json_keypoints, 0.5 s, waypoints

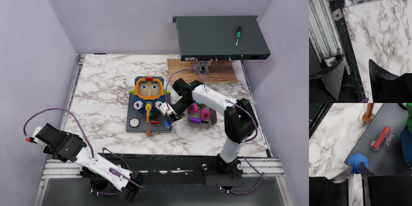R 213 -43 103, -41 62 -66, 83 56 1, 12. L 70 416 178, 31 56 -77, 95 -27 19, 44. Camera -164 42 956, 49 -1 -87, -1 -100 1
{"right": {"points": [262.4, -118.1, 181.9, 199.4, -51.9, 102.5, 225.7, -34.3, 102.7]}, "left": {"points": [32.9, 348.5, 270.0, 100.1, 407.7, 184.0, 39.5, 424.7, 172.2]}}

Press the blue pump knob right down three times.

{"right": {"points": [262.9, -118.8, 166.2, 199.5, -54.7, 85.5, 225.8, -37.0, 85.1]}, "left": {"points": [32.9, 348.5, 269.9, 100.0, 407.7, 183.8, 39.7, 424.5, 172.0]}}
